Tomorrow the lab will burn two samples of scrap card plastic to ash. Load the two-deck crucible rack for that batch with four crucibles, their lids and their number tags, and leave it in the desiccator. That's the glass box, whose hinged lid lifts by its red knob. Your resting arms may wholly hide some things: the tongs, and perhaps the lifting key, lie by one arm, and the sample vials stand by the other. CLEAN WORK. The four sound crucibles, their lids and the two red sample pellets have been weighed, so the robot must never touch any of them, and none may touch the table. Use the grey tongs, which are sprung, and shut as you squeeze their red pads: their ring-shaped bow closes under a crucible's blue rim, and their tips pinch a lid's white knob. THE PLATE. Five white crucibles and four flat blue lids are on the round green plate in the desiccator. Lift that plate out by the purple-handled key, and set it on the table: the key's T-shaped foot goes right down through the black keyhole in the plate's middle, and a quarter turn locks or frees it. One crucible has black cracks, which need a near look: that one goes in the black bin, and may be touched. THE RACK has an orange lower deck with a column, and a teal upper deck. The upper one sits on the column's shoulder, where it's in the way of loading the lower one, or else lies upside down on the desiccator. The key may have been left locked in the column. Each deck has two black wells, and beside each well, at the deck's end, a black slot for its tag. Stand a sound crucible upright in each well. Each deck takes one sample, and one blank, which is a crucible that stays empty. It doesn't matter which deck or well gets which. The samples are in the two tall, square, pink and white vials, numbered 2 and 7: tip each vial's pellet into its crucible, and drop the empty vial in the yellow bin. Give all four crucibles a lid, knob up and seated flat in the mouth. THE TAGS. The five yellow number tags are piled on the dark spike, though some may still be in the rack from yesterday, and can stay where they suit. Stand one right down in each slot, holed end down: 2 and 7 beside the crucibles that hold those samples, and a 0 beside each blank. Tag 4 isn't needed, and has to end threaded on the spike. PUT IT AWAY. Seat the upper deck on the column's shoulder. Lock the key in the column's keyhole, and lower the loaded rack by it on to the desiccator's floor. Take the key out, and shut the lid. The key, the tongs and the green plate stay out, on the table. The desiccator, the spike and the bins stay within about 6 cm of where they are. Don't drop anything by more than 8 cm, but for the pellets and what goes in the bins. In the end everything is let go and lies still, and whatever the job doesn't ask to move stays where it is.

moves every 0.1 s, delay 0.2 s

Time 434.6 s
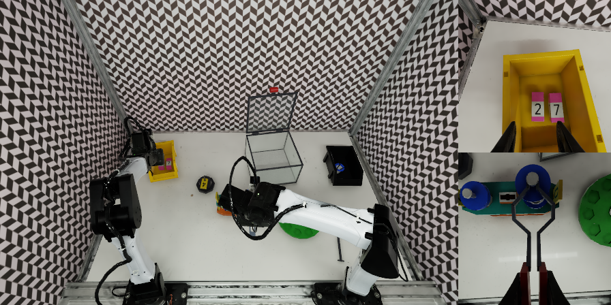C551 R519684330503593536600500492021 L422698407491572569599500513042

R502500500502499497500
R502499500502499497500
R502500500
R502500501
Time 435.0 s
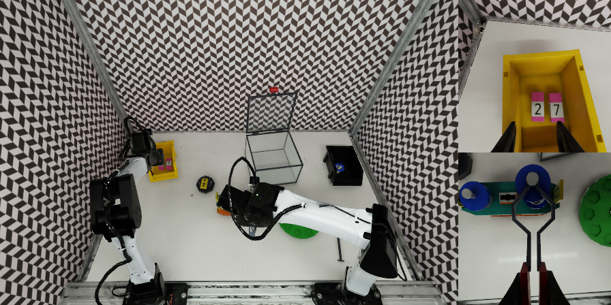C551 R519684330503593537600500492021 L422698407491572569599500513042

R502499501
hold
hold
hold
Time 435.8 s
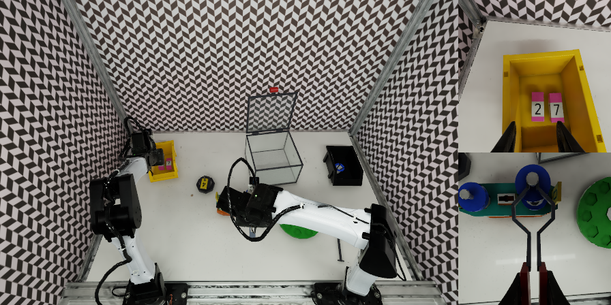C551 R519684331505592538600498492021 L422698407491572569599500513042

R499502499
R500505498
R500508497
R502511495
R503512495
R502511495
R501507497
R501504497
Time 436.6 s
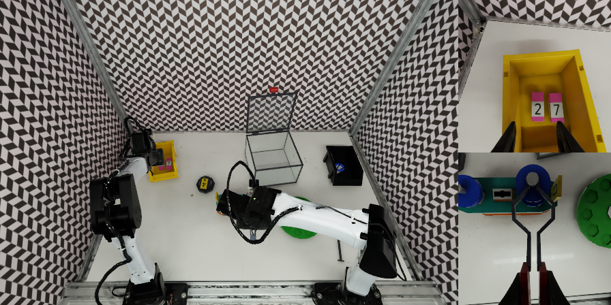C551 R520687330506593537600496493021 L422698407491572569599500513042

R501502498
R502502498
R502501498
R503501498
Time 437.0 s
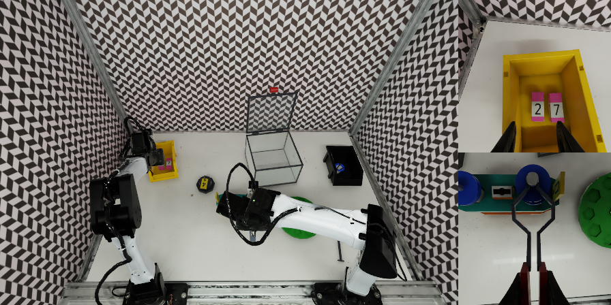C551 R519688329506593537600496493021 L422698407491572569599500513042

R502499498
R501497499
R500496500
R500497500
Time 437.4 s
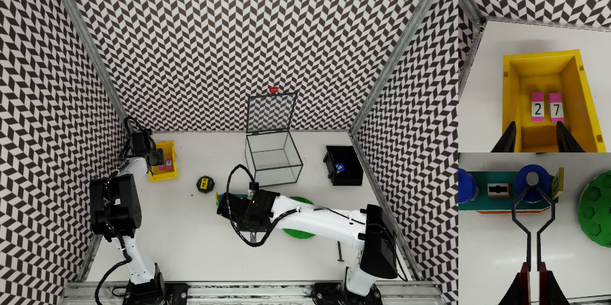C551 R520689329506593537600496493021 L422698407491572569599500513042

hold
hold
R500504500
R500506500
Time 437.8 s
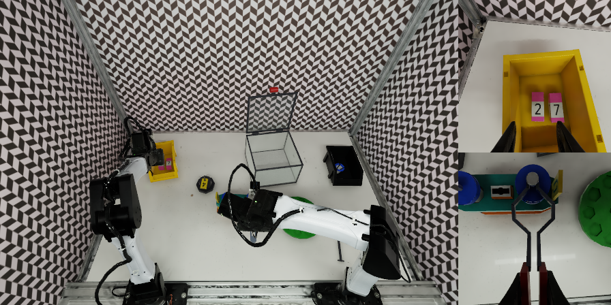C551 R520688329505592538600498492021 L422698407491572569599500513042

R500508500
R500508500
R499505500
R498503501
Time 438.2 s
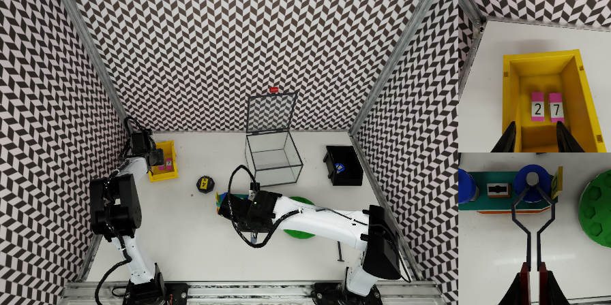C551 R520690329505593538600497492021 L422698407491572569599500513042

R499501500
hold
hold
hold
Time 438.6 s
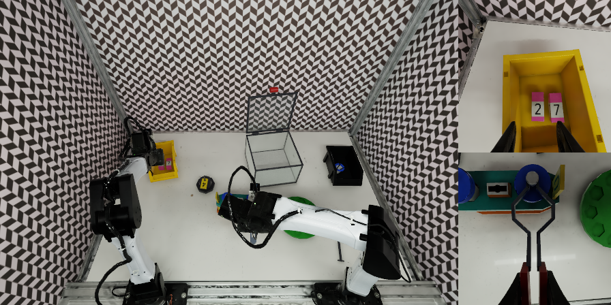C551 R520691329505592538600498492021 L422698407491572569599500513042

R500501500500500500506
R500501500500500500506
hold
hold
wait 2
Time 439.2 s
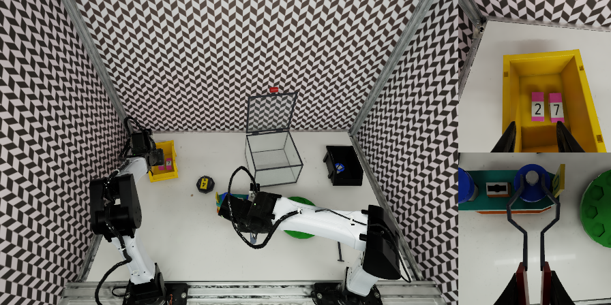C551 R520691329505592538600498492027 L422698407491572569599500513042

R500491500
R500481500
R499470500
R498462501
R505449500501501500500
R513439499500502498500
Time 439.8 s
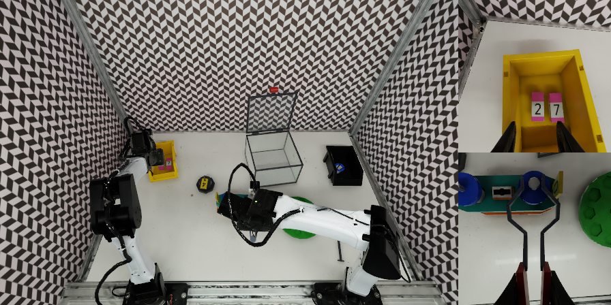C551 R519686329504592538600499492027 L422698407491572569599500513042

R528434499501504497500
R543437500502505496500
R555456500501506493500
R558466501501506493500
